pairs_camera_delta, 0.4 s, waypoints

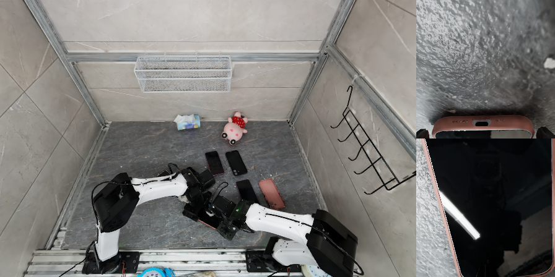R 75 370 815, -13 55 83, 61 -61 51, 0. L -31 317 862, 18 72 67, 50 -66 57, 86. Camera 888, 0 -64 -77

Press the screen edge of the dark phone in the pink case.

R: position x=+22 y=+18 z=+2 rotation rx=-2.8 ry=+4.1 rz=-2.9 | L: position x=+0 y=+0 z=+0 rotation rx=-0.4 ry=-0.2 rz=+0.2 grip=-7
